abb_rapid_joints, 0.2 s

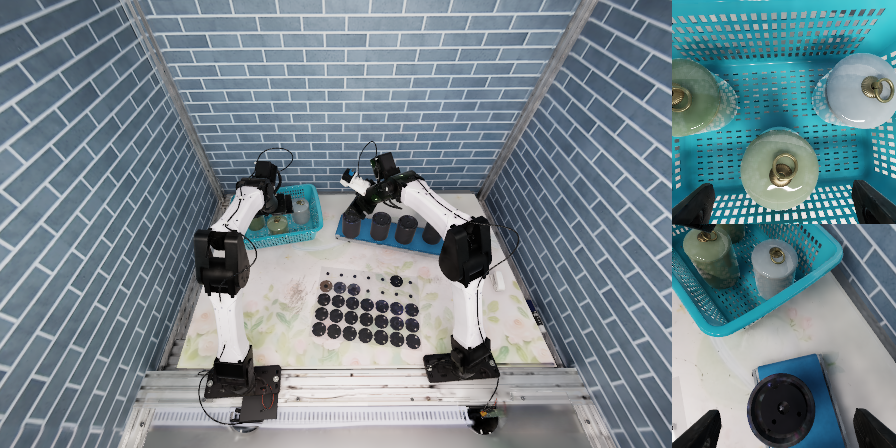R joints 21 121 113 -43 -21 -33, 490 -45 196, 39 55 -73, 86 -51 8, 84. L joints -9 120 109 -51 -4 -13, 514 239 150, 46 1 -89, 8 -100 3, 89. Camera -154 53 883, 63 -3 -78, -6 -100 -1
T_ROB_R: MoveAbsJ [21.1,120.7,112.8,-43.2,-21.0,-32.8], vmax, fine, tool0;
T_ROB_R: g_MoveTo 83.8;
T_ROB_L: MoveAbsJ [-8.6,120.5,109.2,-50.7,-3.7,-12.8], vmax, fine, tool0;
T_ROB_L: g_MoveTo 88.9;

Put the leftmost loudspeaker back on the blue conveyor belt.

Stop;
